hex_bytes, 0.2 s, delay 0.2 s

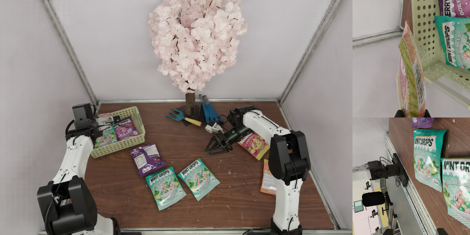R 123 727 423, -83 43 -36, 40 90 16, 40. L -380 669 542, -30 62 73, 18 79 -59, 15. Camera 882, -2 76 64, 100 2 0

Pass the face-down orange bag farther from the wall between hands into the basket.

80289181080080080090880886687983E819865FFF
